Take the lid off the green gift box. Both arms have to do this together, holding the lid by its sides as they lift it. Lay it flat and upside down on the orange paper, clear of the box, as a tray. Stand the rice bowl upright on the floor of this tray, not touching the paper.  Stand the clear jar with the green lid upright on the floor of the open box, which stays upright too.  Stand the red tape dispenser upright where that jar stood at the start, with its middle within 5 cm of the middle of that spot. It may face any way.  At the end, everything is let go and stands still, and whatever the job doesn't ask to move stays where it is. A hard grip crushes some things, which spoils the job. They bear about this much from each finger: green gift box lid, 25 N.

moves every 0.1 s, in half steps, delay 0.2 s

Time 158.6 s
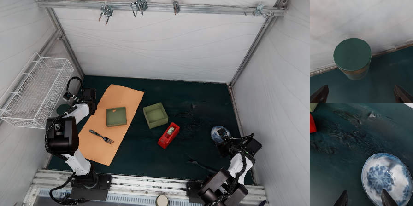C556 R590723332477564573587481545046 L380716378421554528533500594094

L481490482496488511500
L482490485494490511500
L482490485494492511500
L483492487495492509500
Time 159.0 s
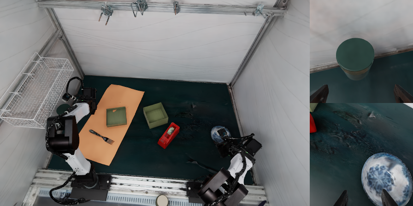C556 R590723332477564573587481545046 L379716377419553525529498596094

L489494489495496507500
L495496496
L498498499
hold
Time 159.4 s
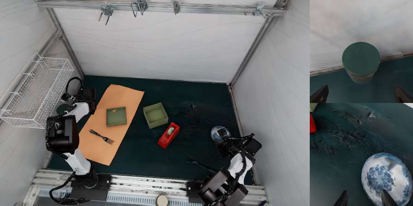C556 R590723332477564573587481545046 L377715375417551522526501596094

hold
hold
L477512515504502500500
L453522529509502499500
L455522530510502497500
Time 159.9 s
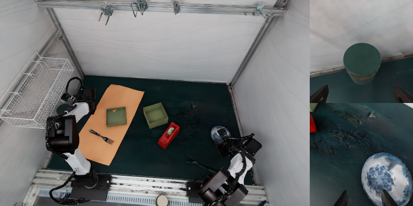C556 R590723332477564573587481545046 L375715376416550521525501597094

L457534529506506496500
L466536528504510495500
L467540524504510495500
L471542519501508496500
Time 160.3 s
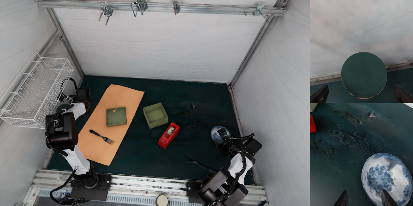C556 R590723332477564573587480545046 L366719378415549520523500597094

L481538516501510496500
L487534517502510494500
L491530514502508494500
L494524511502508494500
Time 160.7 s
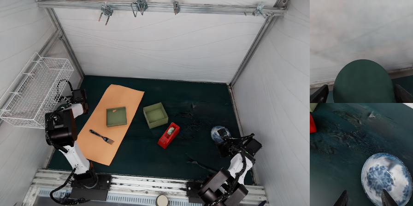C556 R590723332477564573587480545046 L361723379415548520523501597094

L496524509502508494500
L496522509502508494500
L495526509502508494500
L495528509500506494500
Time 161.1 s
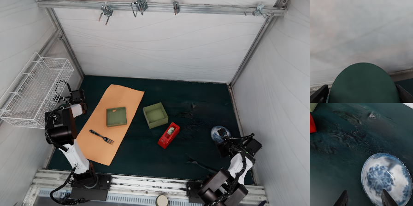C556 R590723332477564573587480545046 L359724379415549520523502597094

L499524508500508494500
L505518508502508494500
L507512509504508495500
L507512509504506495500
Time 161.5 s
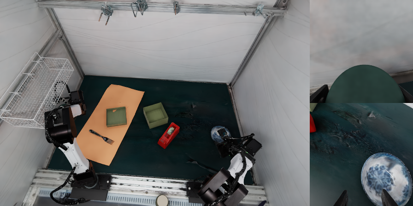C556 R590723332477564573587480545046 L358726379415549519524504597094

L508512507504506495500
L508512507504506495500
L507512505502506494500
L505510504
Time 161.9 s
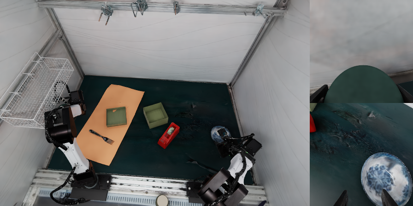C556 R590723332477564573587480545046 L358727380416550520525502597094

L504506501
hold
hold
hold
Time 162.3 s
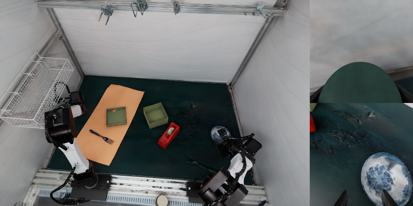C556 R590723332477564573587480545046 L359728381417551522527501596094

hold
hold
L498498499499498502460
L498498499499498502460
L500498500499500502460
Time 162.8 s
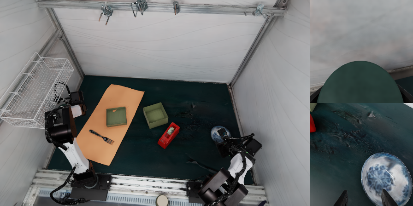C556 R590723332477564573587480545046 L359728380417551522527501596083

L500498500499500502460
L500498500499500502460
hold
hold
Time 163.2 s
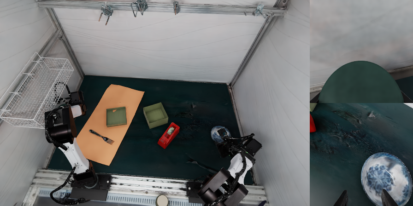C556 R590723332477564573587480545046 L359728380417551522527502596083

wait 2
L501478496498498499490
L501456492496498500490
L529446492494500500490
L557436491496502500490
L577428495500504504490
L591430502505506504490
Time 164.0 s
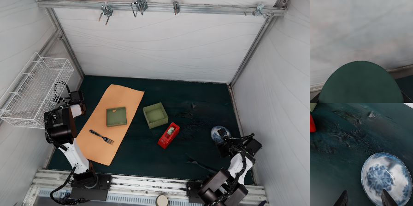C556 R590723332477564573587480545046 L363726379418553520528507596083

L589438502507504503490
L585446496506504502490
L557452496507500503490
L558450494507500503490
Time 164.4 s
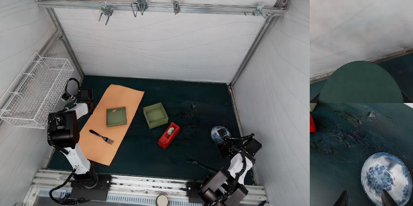C556 R590723332477564573587480545046 L376722380419553525535508593083

L563448496508502501490
L578446497508506501490
L563448498510504502490
L562448495510504502490
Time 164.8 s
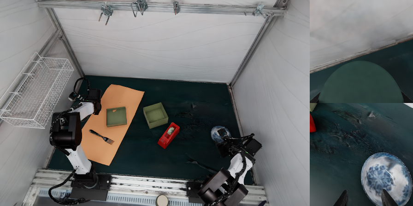C556 R590723332477564573587480545046 L387720381420553529539509592083

L564448494508504501490
L576446497507506503490
L561448497508506501490
L560450495508506501490
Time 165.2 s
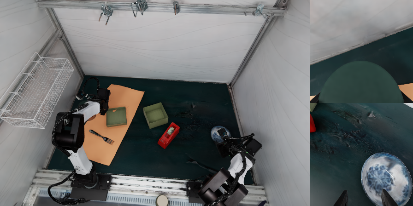C556 R590723332477564573587480545046 L399718382422553534545508589083

L561452491506506502490
L575446494507508503490
L562450495507506503490
L560456493506506502490
